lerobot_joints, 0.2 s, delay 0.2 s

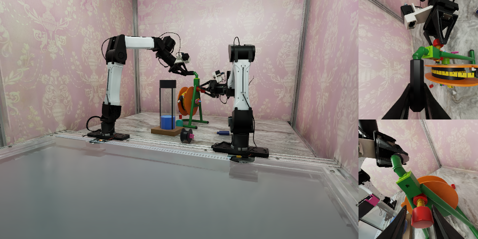R joints 13 106 55 55 -67 33, 388 -58 221, 18 98 -1, 85 -16 -51, 46. L joints -24 99 105 -46 21 79, 408 54 313, 50 -62 -60, -70 12 -70, 23. Camera -796 -343 273, 92 33 -19, 34 -94 0
{"right_j1.pos": 12.6, "right_j2.pos": 105.8, "right_j3.pos": 54.8, "right_j4.pos": 54.6, "right_j5.pos": -67.1, "right_j6.pos": 33.1, "right_grip.pos": 49, "left_j1.pos": -23.8, "left_j2.pos": 98.7, "left_j3.pos": 105.0, "left_j4.pos": -46.2, "left_j5.pos": 21.5, "left_j6.pos": 79.2, "left_grip.pos": 25}

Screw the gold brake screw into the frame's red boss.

{"right_j1.pos": 12.7, "right_j2.pos": 105.9, "right_j3.pos": 54.7, "right_j4.pos": 54.1, "right_j5.pos": -67.2, "right_j6.pos": 33.9, "right_grip.pos": 44, "left_j1.pos": -23.8, "left_j2.pos": 98.7, "left_j3.pos": 105.0, "left_j4.pos": -46.2, "left_j5.pos": 21.5, "left_j6.pos": 79.2, "left_grip.pos": 0}
